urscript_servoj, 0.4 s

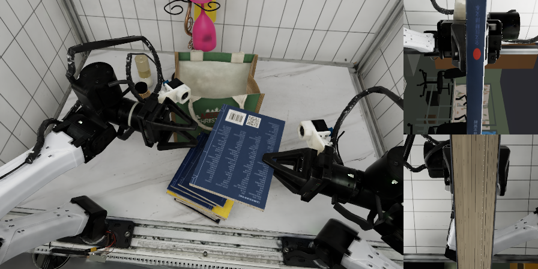R joints 48 20 37 -17 -28 90, 85 -97 333, 25 97 0, 0 0 -100, 10. L joints -28 56 41 16 77 -93, 131 49 330, -26 -97 0, 2 -1 100, 49. Camera -137 5 742, 54 5 -84, 9 -100 1
servoj([0.8341, 0.3452, 0.6537, -0.3049, -0.4838, 1.5688]) # right
rq_move(228) # right
servoj([-0.4850, 0.9758, 0.7209, 0.2797, 1.3442, -1.6147]) # left
rq_move(119) # left

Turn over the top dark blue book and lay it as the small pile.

servoj([0.8269, 0.3468, 0.6576, -0.3174, -0.4873, 1.5668]) # right
rq_move(255) # right
servoj([-0.4850, 0.9758, 0.7209, 0.2763, 1.3442, -1.6147]) # left
rq_move(118) # left
